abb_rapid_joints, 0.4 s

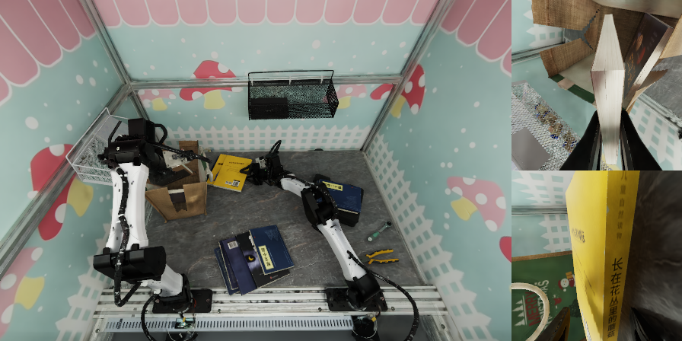R joints 26 160 127 6 -44 69, 554 101 33, 26 90 -35, -9 -34 -94, 54. L joints 7 90 113 -82 -2 74, 341 355 329, 49 11 -86, -77 -40 -49, 14. Camera -129 47 890, 64 0 -77, -1 -100 0
T_ROB_R: MoveAbsJ [26.5,160.3,126.8,5.8,-43.6,69.5], vmax, fine, tool0;
T_ROB_R: g_MoveTo 53.5;
T_ROB_L: MoveAbsJ [6.7,90.0,113.5,-82.4,-2.2,73.6], vmax, fine, tool0;
T_ROB_L: g_MoveTo 13.9;

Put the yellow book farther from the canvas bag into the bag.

T_ROB_R: MoveAbsJ [26.7,161.9,129.1,3.8,-41.9,69.8], vmax, fine, tool0;
T_ROB_R: g_MoveTo 10.9;
T_ROB_L: MoveAbsJ [7.1,99.3,107.6,-79.6,-1.7,89.8], vmax, fine, tool0;
T_ROB_L: g_MoveTo 0.0;
